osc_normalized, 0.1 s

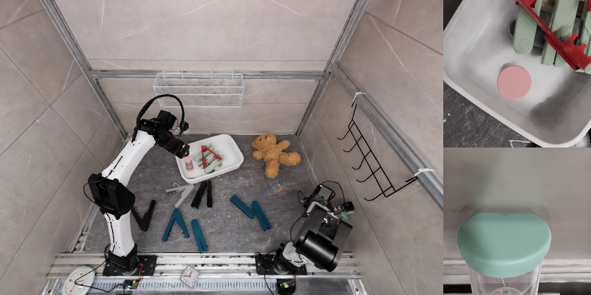R 172 -571 48, -3 -76 -65, -100 1 3, 82. L 439 137 215, 34 -22 -91, -56 -83 0, 91. Camera -114 -56 884, 65 -1 -76, -1 -100 1

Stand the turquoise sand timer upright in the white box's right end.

[-0.004, -0.007, -0.008, 0.001, 0.002, -0.006, -0.79, 0.000, 0.000, 0.000, 0.000, 0.000, 0.000, -1.00]
